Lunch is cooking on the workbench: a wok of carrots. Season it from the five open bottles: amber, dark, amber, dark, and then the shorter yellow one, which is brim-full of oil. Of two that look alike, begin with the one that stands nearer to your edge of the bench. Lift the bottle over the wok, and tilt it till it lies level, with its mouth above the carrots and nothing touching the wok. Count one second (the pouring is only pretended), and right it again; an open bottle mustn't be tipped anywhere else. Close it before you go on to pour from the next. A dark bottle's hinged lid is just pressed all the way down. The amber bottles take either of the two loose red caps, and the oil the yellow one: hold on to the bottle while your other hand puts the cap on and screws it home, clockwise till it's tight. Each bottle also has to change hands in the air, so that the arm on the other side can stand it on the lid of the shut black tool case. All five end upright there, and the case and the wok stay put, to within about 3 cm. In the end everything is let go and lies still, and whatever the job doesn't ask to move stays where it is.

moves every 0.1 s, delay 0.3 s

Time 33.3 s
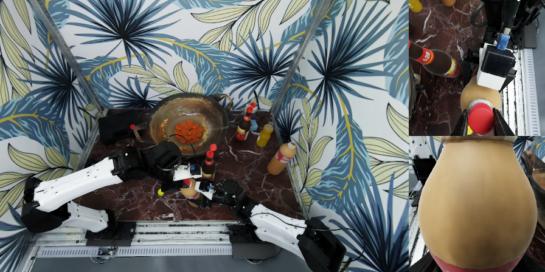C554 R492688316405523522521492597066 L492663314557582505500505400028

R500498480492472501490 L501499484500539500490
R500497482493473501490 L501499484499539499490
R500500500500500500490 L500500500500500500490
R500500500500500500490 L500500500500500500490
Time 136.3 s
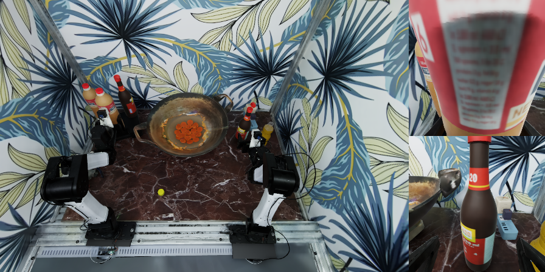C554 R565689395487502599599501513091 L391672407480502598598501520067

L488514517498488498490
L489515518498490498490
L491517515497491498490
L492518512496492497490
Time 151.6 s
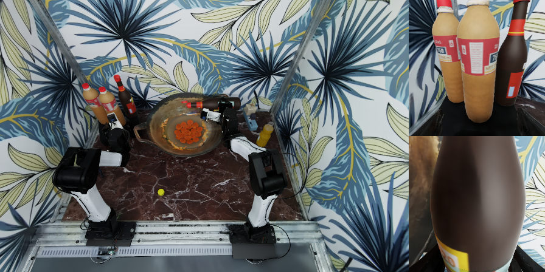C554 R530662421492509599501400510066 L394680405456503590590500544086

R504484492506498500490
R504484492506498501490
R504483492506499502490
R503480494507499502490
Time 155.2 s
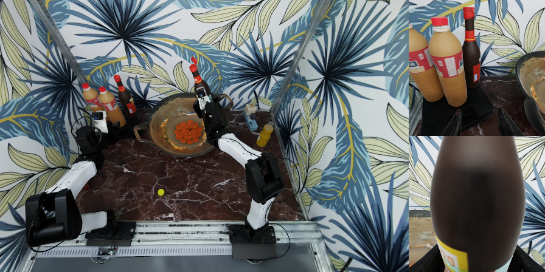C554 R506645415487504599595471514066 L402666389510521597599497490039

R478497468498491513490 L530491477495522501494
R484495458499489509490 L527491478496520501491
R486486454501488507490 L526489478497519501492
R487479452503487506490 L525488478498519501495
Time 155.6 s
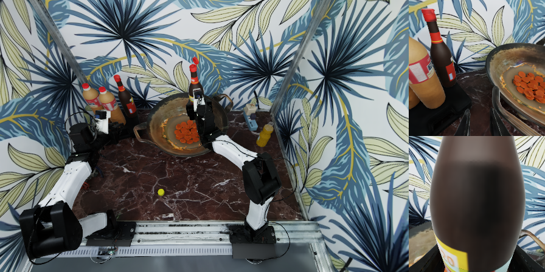C554 R497646410481506598598492519066 L413661383534527590594496466022

R490478464504490505490 L520488481499515501500
R490482465504490504490 L521489481499515501500
R489489464503489503490 L522489480499516501500
R488496457501488501490 L525487479499517502500
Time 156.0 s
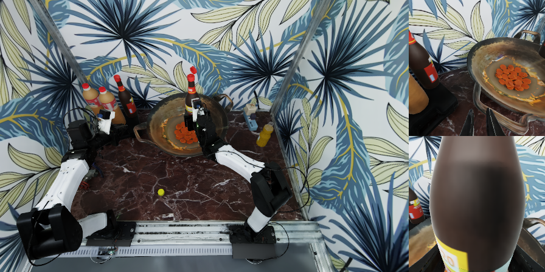C554 R494647396470508595595497530066 L420659379548531582587494451014

R487495466502489501490 L520489482500514501500
R486492465502489502490 L522491481499515501500
R488492463502489502490 L523493480498516501500
R489496457502488501490 L526490478498518501500
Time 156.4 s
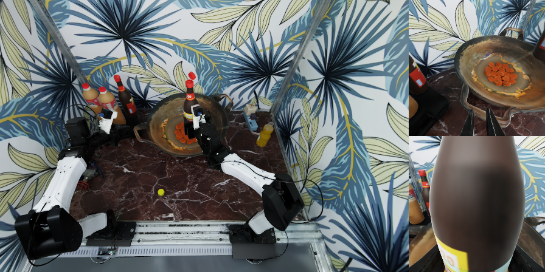C554 R492646384461507592592499539066 L424656376558533575580494441014

R490496466501490501490 L521493482499515501500
R488497466501489501490 L520496481498516501500
R488500465501489501490 L521497480497516501500
R487505458501487500490 L525494478497518501500
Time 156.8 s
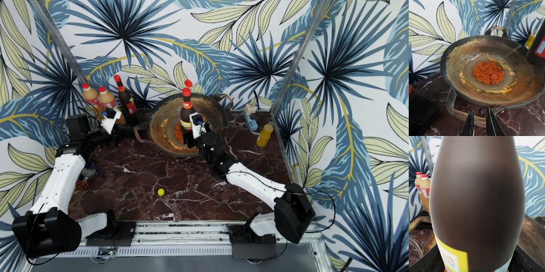C554 R490644372451506587587499549066 L430653372566535566572495430014

R487505467500489500490 L521495480498515500500
R486505467501488501490 L520495478498516500500
R486506466502487501490 L521496477497517500500
R485510460502485502490 L524493475497519500500
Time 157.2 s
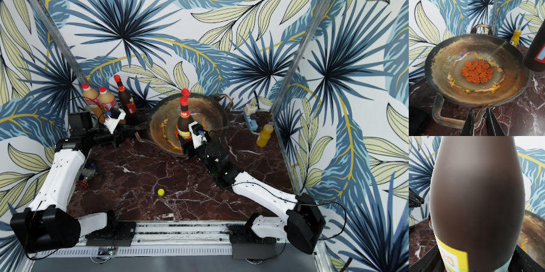C554 R488644360441504581581500559066 L436652368574537556562495421014

R486504470503488502490 L519495478498515500500
R484505472504485504490 L520495474498516500500
R484507473506483506490 L523494471497519500500
R486508474506484507490 L523493473498519500500
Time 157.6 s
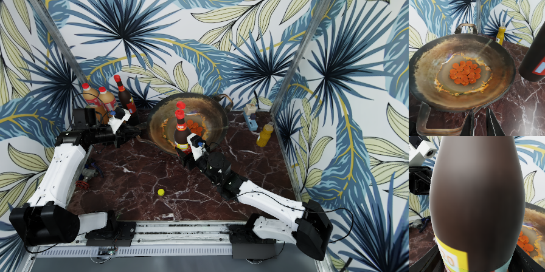C554 R485649348432506573573500569066 L441650364580540544550495413014

R485516479505484506490 L523493472498519500500
R486518485505484506490 L521494469497519500500
R487520490506485506490 L522493468497519500500
R488527497504487504490 L521492469497519500500
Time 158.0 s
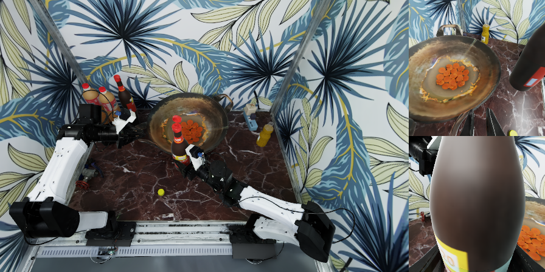C554 R483656341422506563563500578066 L447648359585542531536496407014

R491528502503489502490 L519494470497517500500
R492523503503491502490 L516494473497515499500
R493515503503492503490 L514495476497513499500
R493507501504493504490 L511494480497511498500
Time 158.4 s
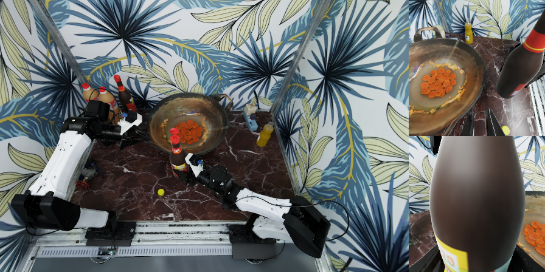C554 R481668337415507552552501585066 L454646353588545516519497402014

R494499500505495505490 L511494481498511498500
R495495499505496505490 L511493482498510498500
R496495499504497504490 L511493482498510498500
R497497500503498503490 L510493484498509498500
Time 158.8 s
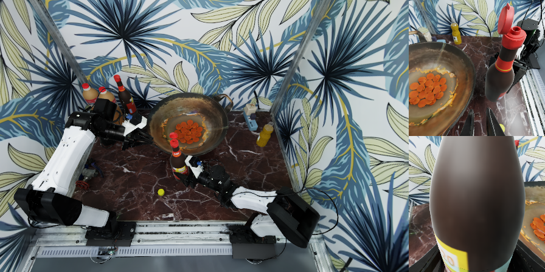C554 R480676339412509547547503588066 L457645349588547506508498400014

R497500501502499502490 L509494485498509498500
R497502502 L509494485498508498500
R498502502 L509494485498508498500
R499498501 L507495486497506498500
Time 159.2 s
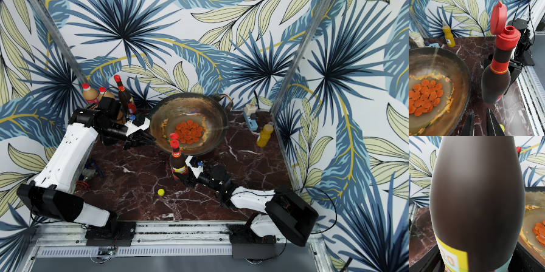C554 R479674338411505545545502589066 L460644347588548499499500400014

R500492501504500503490 L504496488497505498500
R499487500505500504490 L502497490496503498500
R499486500505500504490 L502497491496502498500
R499486500505500504490 L502497492496502498500
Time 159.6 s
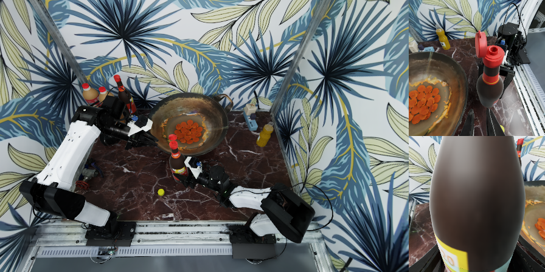C554 R479678338411509544545503589066 L463643345588548495493502400014

R499486500505500504490 L502497492496502498500
R499486501504500504490 L502496493497502497500
R500486501504500504490 L502497495498501498500
R499486501504500504490 L501498497
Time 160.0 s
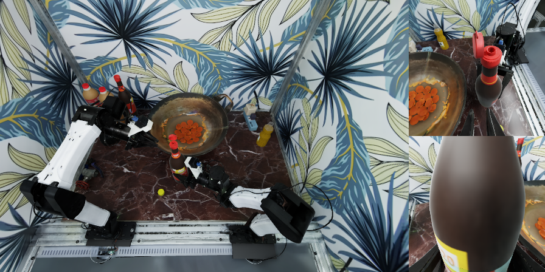C554 R479678338411509544545503589066 L463643344587548493492501400014

R499486500504500504490 L500499498
R499486500504500504490
R500486501504500504490
R500486502504500505490
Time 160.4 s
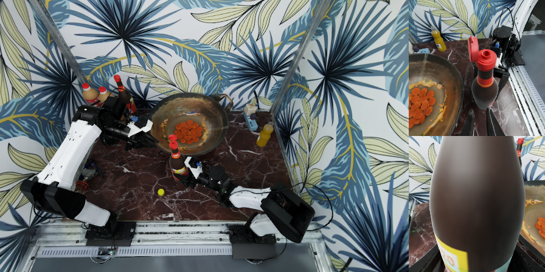C554 R479678338411509544545503589066 L463642343588547491490499400014

R500486501504500505490
R499486500504500504490 L509493509
R499486501504500504490 L519486519501499499500
R499486501504500504490 L524483525
R500486501504500505490 L528484527500497500500
R499486500504500505490 L530484527499496502500
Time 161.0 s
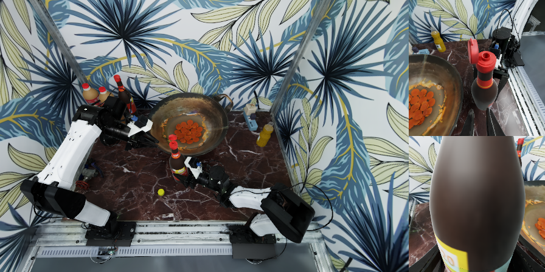C554 R479678338411509544545503589066 L464641343588546491490499401014

R499486500504500504490 L527486522499496502500
R499486501504500504490 L523487508499496503500
R500487501504500504490 L520490494499496503500
R500487501504500504490 L513492486500496503500
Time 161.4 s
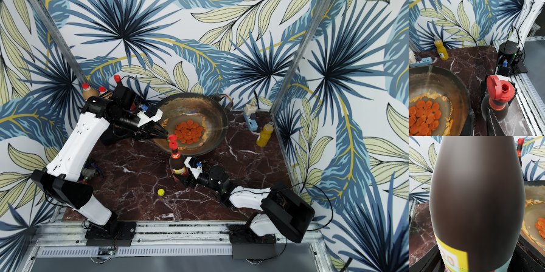C554 R479678338411509544545503589066 L474634349589544489488500401014

R499487500504500504490 L506492483502496503500
R500487501503500504490 L499493482502495502500
R500488502502501505490 L499495479502497501500
R501489503501502505490 L501502480
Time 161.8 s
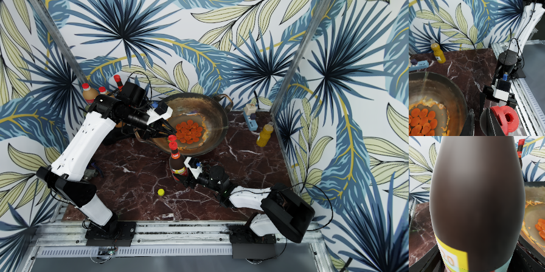C554 R479678338410509543544502590066 L481632347589545488488498401014

R502489504501503505490 L501508484
R501490503503502504490 L500514494501497502500
R501490502503501503490 L500519499501496502500
R501490501504501504490 L500518501500496503500
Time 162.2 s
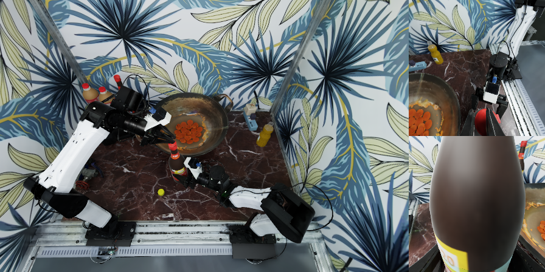C554 R479677337410508542543502590066 L481630339589545488488498401013

R500488501504501504490 L500516503498496504500
R500485501505501505490 L501513504498497505500
R500485501505500505490 L500513504497497506500
R500485501505500505490 L499504501496497506500
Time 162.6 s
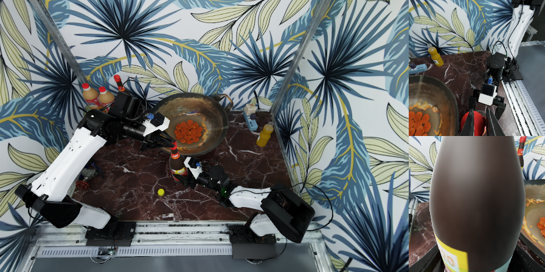C554 R479678338410510543544503590066 L481631337590542490488501401013

R500485500505500505490 L497495500495497507500
R499484499505499505490 L499481502498498504500
R499485499505499505490 L501470505502499499500
R499485499505499505490 L498471507505497491505
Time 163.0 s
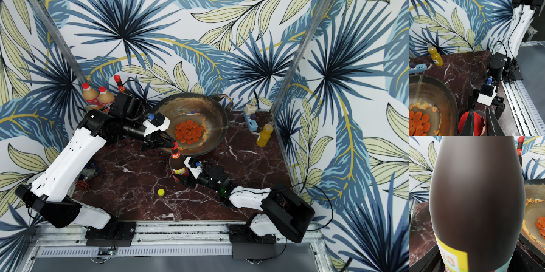C554 R479678338411510544545503589066 L481631336590543489488500401013

R499485499505499505490 L494475508505495484505
R499485499505499505490 L486486507504494479526
R499485499505499505490 L479487507507493474523
R499486499505499505490 L478495506509495473535
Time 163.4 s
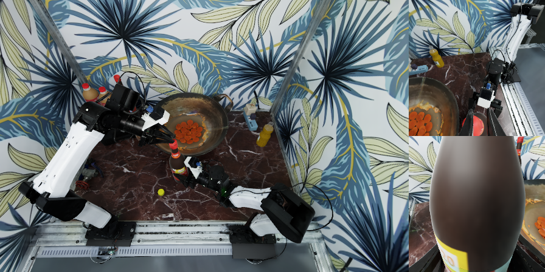C554 R479678338411510545545503589066 L481625337590542490489499401016

R499486499505499505490 L480502505510497474523
R499486499505499505490 L487511506511500478531
R499487499505499504490 L491516505511502481519
R500488499504500504490 L495506504512503485510
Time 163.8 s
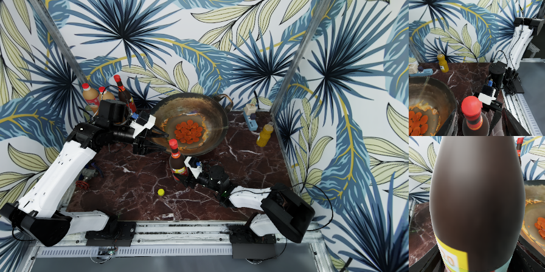C554 R479678338411509545545503589066 L474630337597525497498497400057

R500488500504500504490 L493507503511503487511
R500488500504500504490 L492508502511503489511
R500488500504500504490 L490515500509503491506
R500488500504500504490 L493505501509502493500
